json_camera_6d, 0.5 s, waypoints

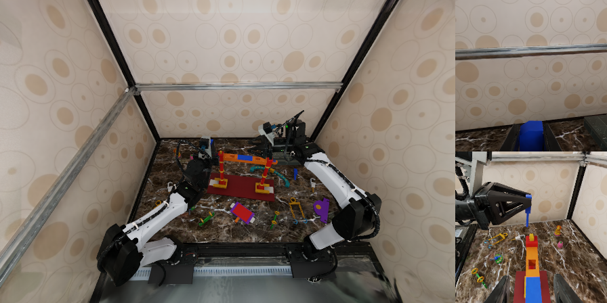R 100 -22 707, -97 3 26, 15 -74 65, 40. L -74 -34 711, 14 -82 55, 99 12 -6, 19. Camera 897, 0 -65 -76
{"right": {"position": [0.100, -0.022, 0.707], "rotation": [-0.207, -0.667, -0.716, 0.153, -0.745, 0.649], "gripper": 0.040}, "left": {"position": [-0.074, -0.034, 0.711], "rotation": [0.014, -0.558, -0.830, 0.991, 0.121, -0.064], "gripper": 0.019}}

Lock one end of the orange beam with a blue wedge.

{"right": {"position": [0.100, -0.022, 0.707], "rotation": [-0.208, -0.663, -0.719, 0.152, -0.748, 0.646], "gripper": 0.041}, "left": {"position": [-0.065, -0.039, 0.705], "rotation": [-0.038, -0.491, -0.870, 0.989, 0.105, -0.102], "gripper": 0.007}}
